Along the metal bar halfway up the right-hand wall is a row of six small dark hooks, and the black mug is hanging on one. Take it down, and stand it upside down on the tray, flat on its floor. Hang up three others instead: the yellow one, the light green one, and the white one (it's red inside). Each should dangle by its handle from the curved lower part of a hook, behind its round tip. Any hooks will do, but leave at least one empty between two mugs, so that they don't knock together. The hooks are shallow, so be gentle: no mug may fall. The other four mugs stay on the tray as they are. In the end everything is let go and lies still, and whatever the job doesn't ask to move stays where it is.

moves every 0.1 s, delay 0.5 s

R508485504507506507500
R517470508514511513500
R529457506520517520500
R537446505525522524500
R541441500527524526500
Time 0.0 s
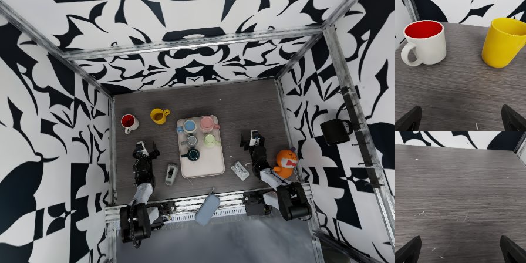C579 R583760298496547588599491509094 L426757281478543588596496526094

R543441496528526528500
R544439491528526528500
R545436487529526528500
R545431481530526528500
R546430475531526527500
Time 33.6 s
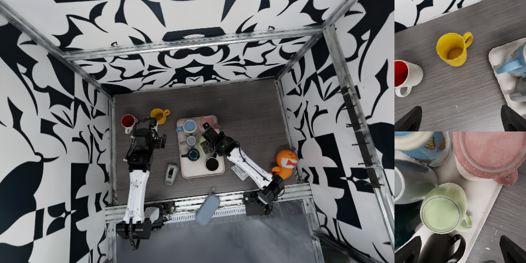C579 R523742283488597522586499550093 L446724292499579561598514484093

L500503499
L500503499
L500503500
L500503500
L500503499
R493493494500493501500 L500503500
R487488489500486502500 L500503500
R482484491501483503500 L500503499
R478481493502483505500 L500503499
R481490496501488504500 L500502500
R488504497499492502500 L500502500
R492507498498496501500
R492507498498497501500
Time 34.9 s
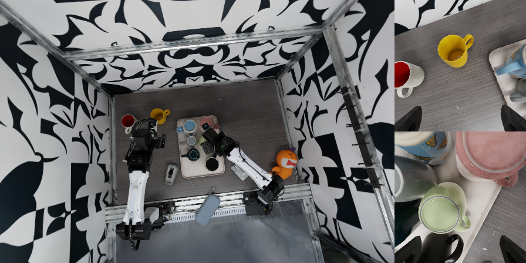C579 R523742283489597521583498555093 L446723292499578562598514484093

R493506498
R494506498
R494505498
R494505498
R495504498
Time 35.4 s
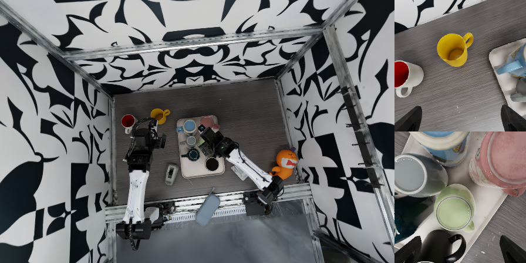C579 R519740282484596521577499564093 L446724292499579561598514484093

R495502499
R497500499
R498498500
R499498501
R499498501
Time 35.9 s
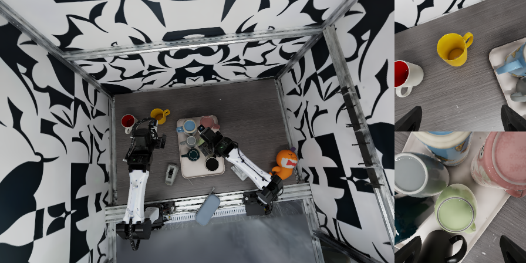C579 R519741282484597519576500565093 L446724292499579561598514484093

R499498501
R499498501
R500498501
R500498501
R500498501
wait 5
R496509503501500501500
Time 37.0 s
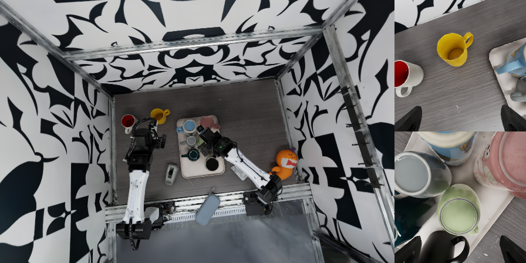C579 R518742281483597519576500566093 L446724292499579561598514484093

R492518506502500502500
R492527507
R495534505
R497528503
R497524503
R498520503
R499521502499500499500
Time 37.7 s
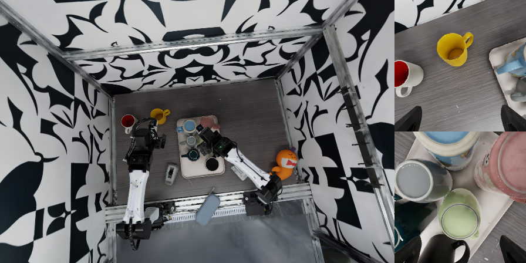C579 R516742283481596521576501566093 L446724292499579561598514484093

R501520500
R502519499498500497500
R504518498498500497500
R504518497498500497500
R504519497498500497500
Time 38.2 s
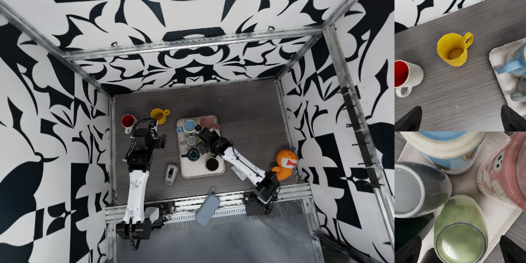C579 R514750284480596521575501566093 L446724292499579561598514484093

R505520496497500497500
R504517496497500497500
R504514496498500498500
R505511496
R505510496
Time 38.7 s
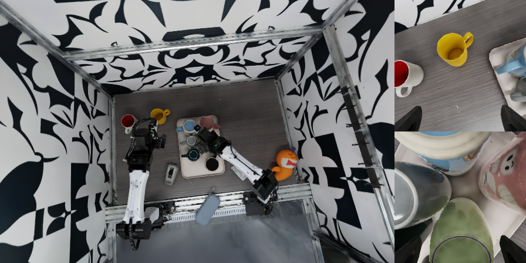C579 R514753285481596521575501566093 L446724292499579561598514484093

R505509496
R504508497
R504506497
R502503498
R501502499
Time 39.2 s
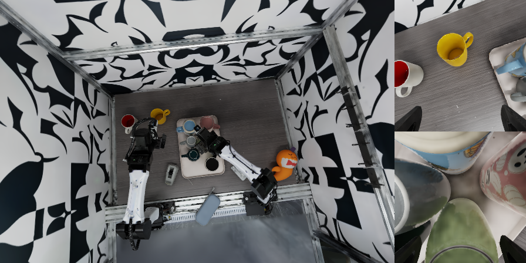C579 R514756285482596520575501566093 L446724292499579561598514484093

hold
hold
R500500500500500500473 L499501513509498498500
R500500500500500500473 L497504525517496496500
R503501497498500498485 L495516526522494494500
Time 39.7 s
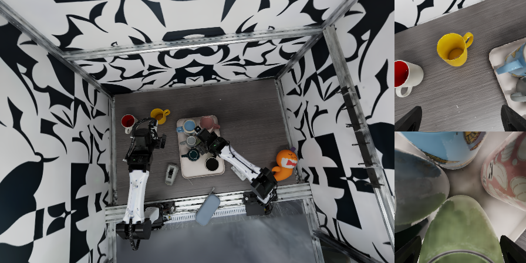C579 R515758284483597519575500566093 L446724292499579561598514484093

R506502495497500497490 L494523522524493493500
R514491491495500496491 L494519518526493492500
R522481487494500494491 L494510519530493491500
R522459487494500494490 L494507516529493491500
R520438487495500494490 L495509511526493491500
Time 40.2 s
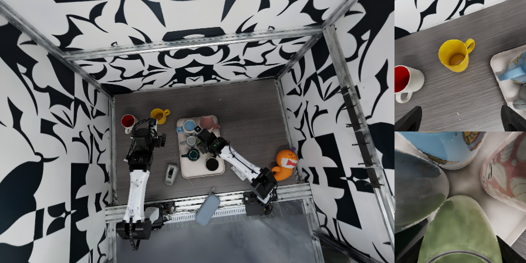C579 R515758284483597519575500566077 L446726295499575566598514486093

R506411505505496500490 L497512517519494492500
R492395523516492506490 L498519524513496494500
R505400532526485505490 L498521530508497496500
R524413535533481501490 L499522528504498497500
R544429540538480495490 L499508521504499498500
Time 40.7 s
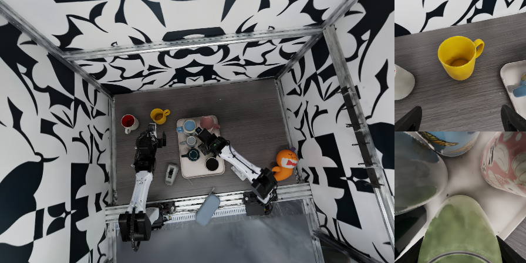C579 R518755281489599513575499566077 L443742297498560580600508497093

R550426549544480495490 L499494516506499498500
R550423561550481496490 L500490509506499499500
R548424568553481496490 L499494505504499499500
R549432571554483494490 L499497503503499499500
R549435572554485493490 L500498503503499499500
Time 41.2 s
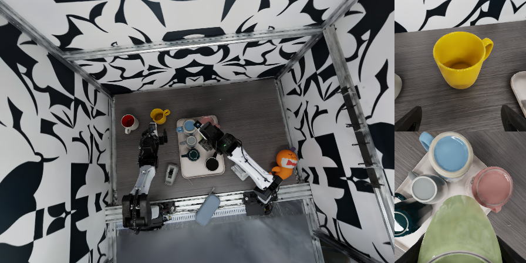C579 R520725290481593532561486578077 L442754305497554584600504501093

R552435569555487491490 L500498502
R552428566557488490490
R555419557559489487490 L500504499
R557411550561490485490 L500505498
R559404539561492481490 L500506498
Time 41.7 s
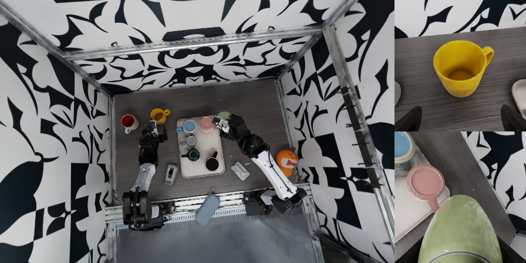C579 R542716307479576562543450576077 L442751307497551586600503501093

R560399531562493478490 L500506497
R559396518561495474490 L499505497
R557396508560496472490 L500504498
R554399497557499469490 L500504498
R551402489555500466490 L500504498
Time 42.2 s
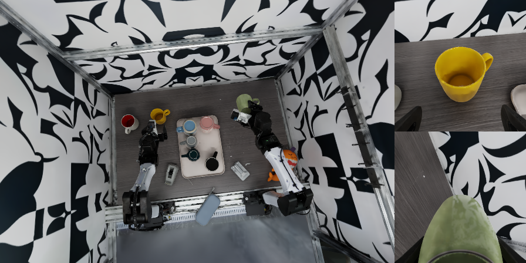C579 R572717330484546587520415548077 L442750308497549587600502502093

R547409482552502464490 L500503498
R545417477549504463490 L500502499
R539427472543506465490
R534433469539506466490
R526439471534505472490
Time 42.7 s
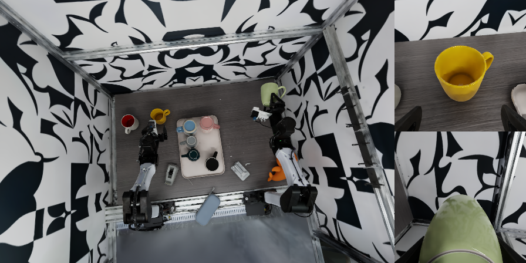C579 R600704336491506599489401505077 L442751308497549587600502502093

R522444474529504476490
R520451480524503483490
R521457485520502488490
R514459488517501491490
R506458489516501492490
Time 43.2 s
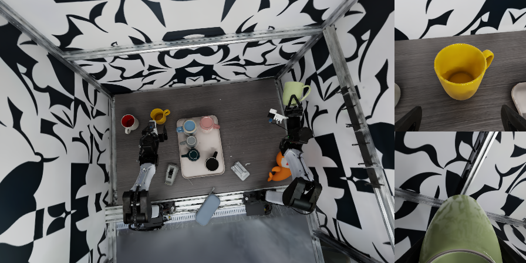C579 R618695332494479598458412479077 L442751307497549587600502502093

R499452489517500493490
R496449488517500493490
R496450489517500493490
R497450489517500493490
R497454489516501494490
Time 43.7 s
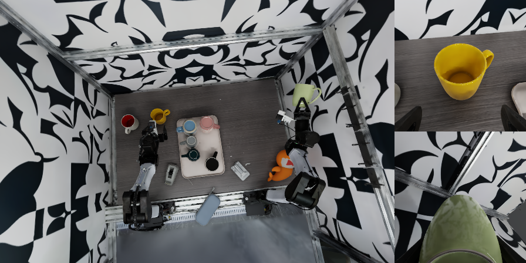C579 R628695330494472596447419473077 L442751307497549587600502502093

R497465489512501495490
R498479491508501497490
R499487493505501499490
R500490495503501499490
R500493496
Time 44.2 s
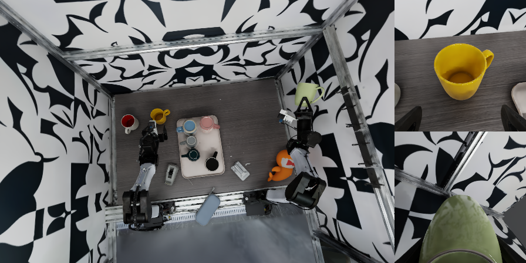C579 R629689329493466594445423468077 L442751307497549587600502502093

R501496497
hold
R502502501
R502504502
R502504502
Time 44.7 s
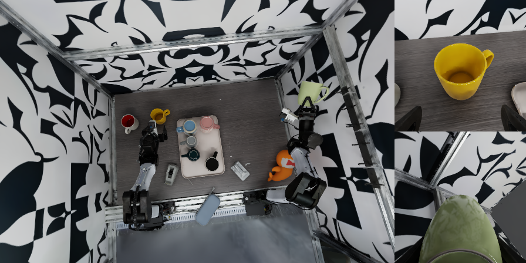C579 R628683327492459591442428462077 L442751307497549587600502502093

R502504502
R502504502
R502504502
R501504502
R501504502
R505503502 L500503509
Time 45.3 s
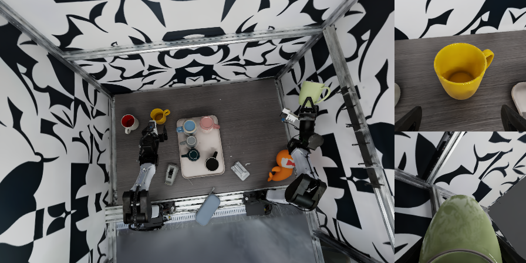C579 R628681327492457590442429461077 L442751307497550587600502502093

R510501502500500501490 L500506518
R515500502 L500509525
R521500504 L500505529503500500500
R521503506 L500501529504500500500
R518508508 L501499530505500500500
R513511507499497501490 L501497529506500500500
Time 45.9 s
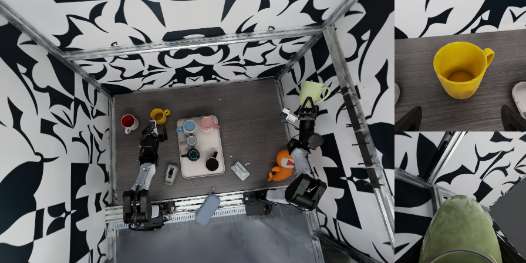C579 R628681327492458590442428462076 L442753308497551586600502502093

R510510506499496501490 L501497528506500500500
R505508505500496500490 L501494521505500500500
R504507504501496500490 L501494519505500500500
R503507504501496499490 L501493518505500500500
R502507504501497499490 L500493518505500500500
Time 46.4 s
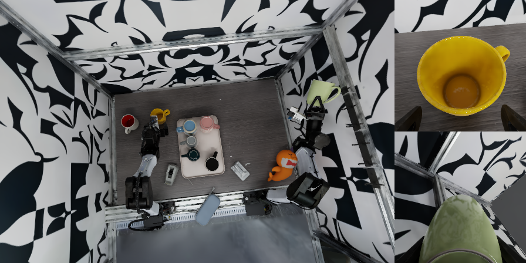C579 R637679327496456590441429463076 L442761316497554584600502502093

R501510504500497500490 L500493514504500500500
R500512503500497500490 L501491510504500500500
R499512503500497500490 L502489508504500500500
R499515503500497500490 L502489508504500500500
R499518504499497501490 L501489507504500500500
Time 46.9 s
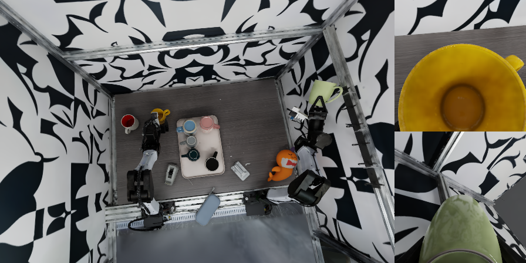C579 R640681328496457590441428463076 L441763322497553585600502502093

R499520504498497501490 L500490507504500500500
R499519504498497501490 L500491506504500500500
R499518503498497502490 L500494505
R499518503498497502490 L500496503
R499518503497497502490 L500499501
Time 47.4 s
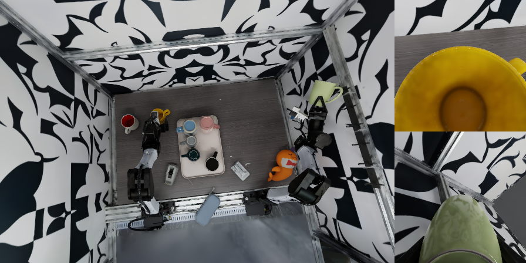C579 R640682328496456589440429462076 L441764324497553585600502502093

R499518504497497502490
R499519504497497502490
R500517504497497502490
R500512502497498501490
R499507501
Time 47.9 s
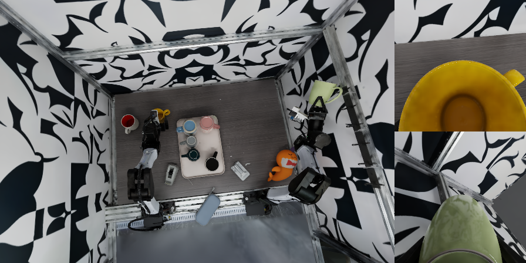C579 R641682328495455589440430461076 L441761325497549587600503502093

R498506502
R498504502
R499502502
R499503502
R499502502
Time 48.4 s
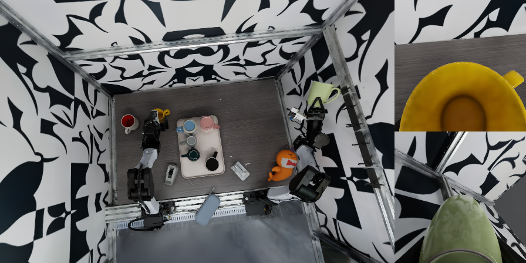C579 R641685328495456589441429461076 L441761326497549587600503502093

R499502502
R499502502
R499502502
R499502502
R499502502
R499502502
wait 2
R499501501500500500519 L500501499499500500469
R499501501500500500519 L500501499499500500469
R499500501500500500513 L500501499499499500483
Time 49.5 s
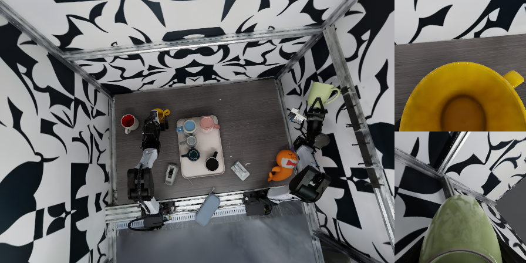C579 R642686328495457590442428462076 L441761326497549587600503502093

L500501499499500500482
L500501499499500500482
hold
R500496498502500499500 L500505497497500500490
R498493496504499499500 L500509495495500500490
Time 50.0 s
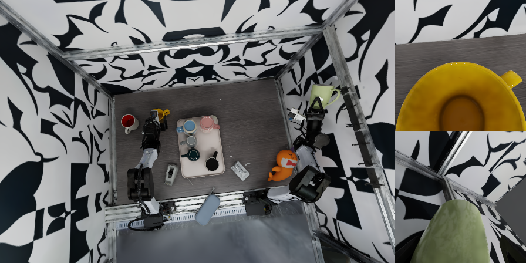C579 R641687328494457590442428462093 L441761326497549587600502502082

R497500486503498499500 L500499493494499499490
R497507476503497499500 L500489491492499498490
R497520466499495505500 L509470488491499494490
R497529460494492511500 L519451486492500491490
R485518461491486519500 L536433484494502485490
R470504466490480524500 L550414487499503481490
R458496471489476528500 L559397489503504476490
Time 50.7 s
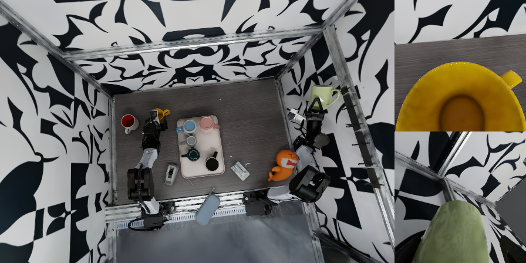C579 R640687328493457590442428461093 L441761326497550587600502502082

R452500476485474532500 L562388489505505472490
R452509480481474536500 L561389485503505469490
R453515482478475538500 L561396480500505468490
R453516482476476539500 L561402475497505467490
R454516482475477539500 L562405471495506467490
